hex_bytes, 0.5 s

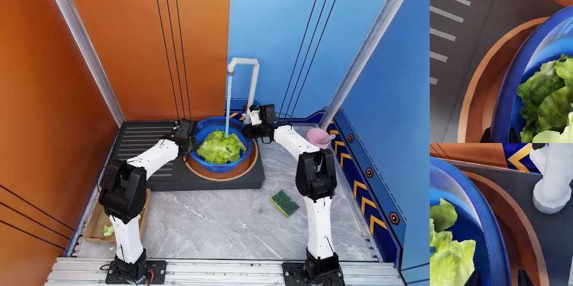R 156 733 697, -40 71 59, 91 23 34, 31. L -121 731 603, 1 78 62, 93 -24 29, 14. Camera 860, 0 76 65, 100 0 0

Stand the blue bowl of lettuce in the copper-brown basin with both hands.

7F680F8017F17FB7FD45B80E81F8057F08217EFEC9
